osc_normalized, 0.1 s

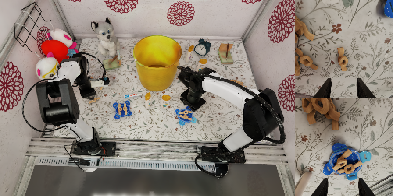R 210 -148 80, -1 0 -100, -72 -69 1, 43. L 261 363 70, -1 0 -100, -91 -42 1, 38. Camera -190 34 873, 49 3 -87, 5 -100 -1

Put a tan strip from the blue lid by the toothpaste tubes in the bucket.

[-0.005, 0.004, -0.080, 0.000, 0.000, 0.000, 0.07, -0.004, 0.003, -0.074, 0.000, 0.000, 0.000, 0.15]
